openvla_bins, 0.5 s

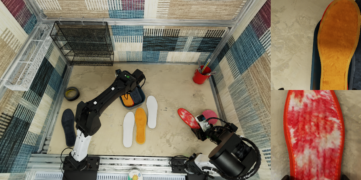R 392 239 891, -33 -11 94, 86 -45 25, 57. L -89 -2 873, -34 7 94, 88 -33 34, 74. Camera 910, -1 -49 -87

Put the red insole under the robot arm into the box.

127 127 126 129 128 128 141 83 163 112 120 136 127 226
